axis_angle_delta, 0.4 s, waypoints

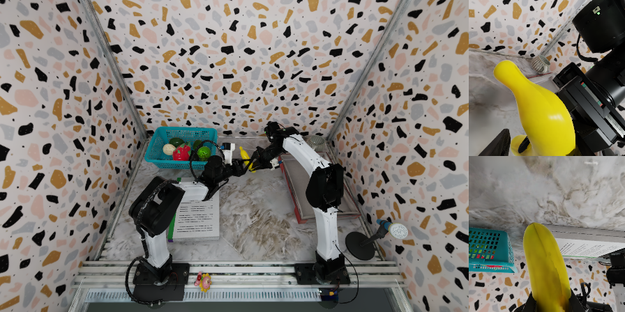R 400 -43 154, -9 64 -76, -98 -18 -4, 24. L 408 -18 189, 60 -79 -11, -57 -52 64, 53. Camera -136 54 862, 65 -2 -76, 0 -100 2

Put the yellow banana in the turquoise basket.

right position: 0.2 0.0 0.1; rotation: -0.02 -0.78 0.62 0.6; gripper: 2.1
left position: 0.1 -0.1 0.9; rotation: -0.58 -0.81 0.01 1.8; gripper: 4.3
